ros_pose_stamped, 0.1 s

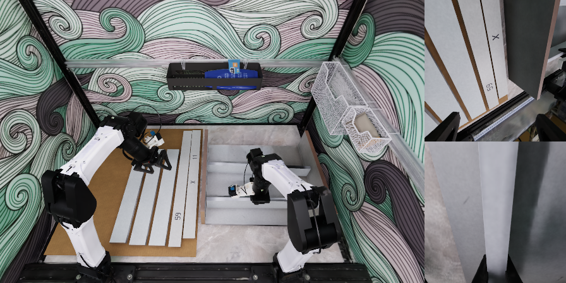R 257 -242 75, -4 0 -100, 100 -1 -4, 15. L 327 131 198, -11 -50 -86, -17 -84 51, 87. Camera -127 -75 895, 65 1 -76, 0 -100 -1
right_pose: {position: {x: 0.2570, y: -0.2424, z: 0.0748}, orientation: {x: -0.711, y: -0.703, z: 0.016, w: 0.015}}
right_gripper: {position: 0.0149}
left_pose: {position: {x: 0.3267, y: 0.1312, z: 0.1981}, orientation: {x: 0.959, y: -0.096, z: -0.030, w: 0.265}}
left_gripper: {position: 0.0873}

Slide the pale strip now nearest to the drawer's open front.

right_pose: {position: {x: 0.2114, y: -0.2396, z: 0.0808}, orientation: {x: -0.714, y: -0.700, z: -0.004, w: -0.004}}
right_gripper: {position: 0.0000}
left_pose: {position: {x: 0.2985, y: 0.0714, z: 0.2560}, orientation: {x: 0.914, y: -0.118, z: -0.044, w: 0.386}}
left_gripper: {position: 0.0921}
